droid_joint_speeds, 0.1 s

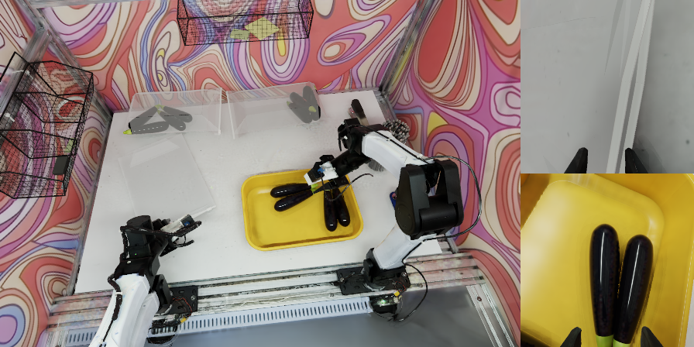R joints 4 96 65 -61 -41 -110, 275 -172 100, -7 65 -75, 93 33 19, 43. L joints 2 36 5 -13 7 66, 220 293 22, 71 -8 -70, -66 -43 -62, 24. Camera -114 14 865, 50 -3 -86, -10 -99 -3

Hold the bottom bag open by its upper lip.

[0.00, 0.00, 0.00, 0.00, 0.00, 0.00, 0.51, 0.10, 0.14, 0.01, 0.15, 0.28, 0.27, 0.72]
